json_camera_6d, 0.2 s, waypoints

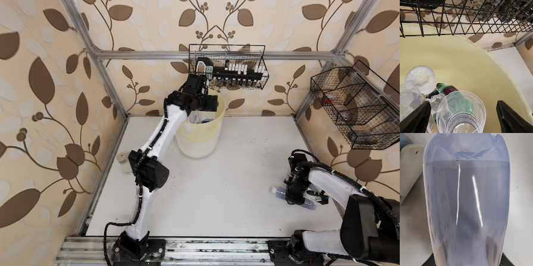R 411 293 757, 12 68 72, -41 70 -58, 43. L 39 -134 776, 43 -10 90, 90 9 -42, 80. Camera 802, 0 -63 -77
{"right": {"position": [0.411, 0.293, 0.757], "rotation": [0.903, 0.226, -0.366, -0.412, 0.699, -0.584], "gripper": 0.043}, "left": {"position": [0.039, -0.134, 0.776], "rotation": [0.036, -0.990, -0.133, 0.903, 0.089, -0.421], "gripper": 0.080}}

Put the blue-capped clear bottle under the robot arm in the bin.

{"right": {"position": [0.393, 0.251, 0.706], "rotation": [0.932, 0.189, -0.308, -0.336, 0.768, -0.545], "gripper": 0.026}, "left": {"position": [0.043, -0.127, 0.783], "rotation": [0.058, -0.992, -0.108, 0.902, 0.099, -0.420], "gripper": 0.080}}
